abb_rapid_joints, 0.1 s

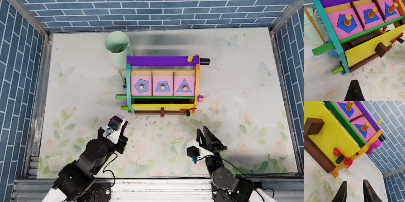R joints 59 47 3 30 44 -37, 230 -156 146, 96 23 -17, 28 -64 72, 25. L joints -38 49 29 -9 -7 -4, 253 130 178, 74 -44 -50, -51 -86 0, 0. Camera 154 18 868, 26 2 -97, -1 -100 -2
T_ROB_R: MoveAbsJ [58.9,47.1,3.1,29.8,43.6,-36.7], vmax, fine, tool0;
T_ROB_R: g_MoveTo 24.9;
T_ROB_L: MoveAbsJ [-38.0,49.3,28.5,-9.2,-6.6,-3.7], vmax, fine, tool0;
T_ROB_L: g_MoveTo 0.0;

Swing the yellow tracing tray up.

T_ROB_R: MoveAbsJ [58.7,47.7,3.1,30.6,43.6,-36.7], vmax, fine, tool0;
T_ROB_R: g_MoveTo 25.6;
